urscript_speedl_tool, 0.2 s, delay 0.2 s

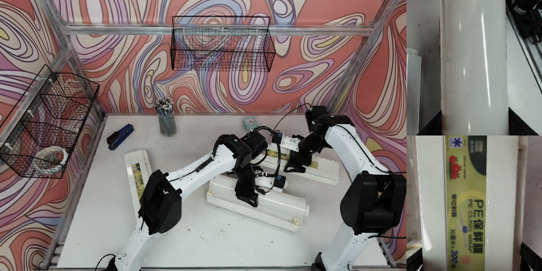R 313 732 488, -32 94 14, 34 -2 94, 88. L 178 741 353, 44 86 -24, -36 -7 -93, 67. Camera 880, 0 77 64, 100 0 0

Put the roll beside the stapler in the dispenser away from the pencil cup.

speedl(in_tool([0.000, 0.000, 0.000, 0.00, 0.00, 0.00]), a=5) # right
rq_move(49) # right
speedl(in_tool([-0.020, -0.002, 0.027, 0.00, 0.00, 0.00]), a=5) # left
rq_move(104) # left
